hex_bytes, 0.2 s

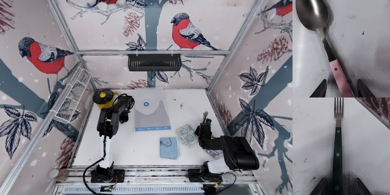R 445 882 407, 41 62 67, 87 -3 -50, 42. L -205 878 487, -34 94 -6, -17 1 99, 47. Camera 897, 0 77 64, 100 0 0

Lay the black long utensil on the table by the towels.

8FC7F16A78338598228A98048037FC7FB7FC7FA7B6
